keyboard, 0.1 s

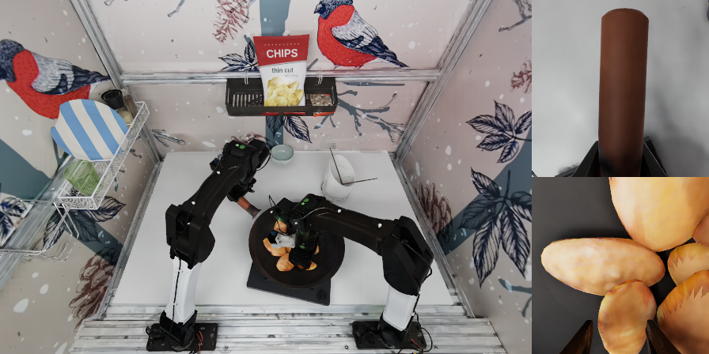R 108 794 309, 0 97 -22, 40 21 89, 46. L -115 701 510, -29 94 20, 60 2 80, 31. Camera 884, -1 77 64, 100 1 0

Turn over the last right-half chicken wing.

R> f2 s1 L> x7
